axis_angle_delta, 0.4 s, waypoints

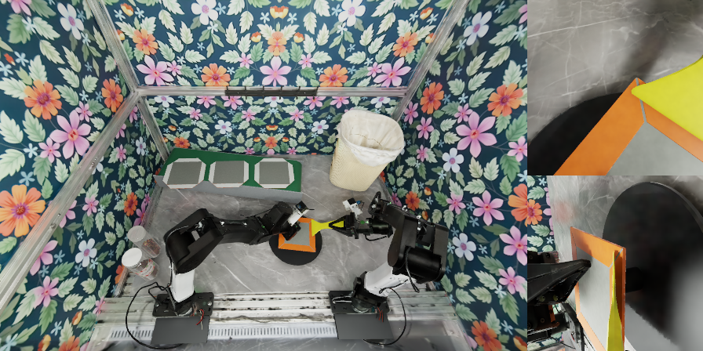R 243 -241 114, 24 86 -46, -5 -46 -89, 7. L 269 -111 89, 41 -68 -61, -86 -51 0, 0. Camera -146 42 898, 64 -2 -77, -2 -100 1

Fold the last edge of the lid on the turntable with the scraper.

right position: -6.1 0.8 -0.5; rotation: -0.15 0.86 0.48 3.3; gripper: 0.0
left position: -0.3 0.1 -1.0; rotation: 0.83 0.47 0.31 1.6
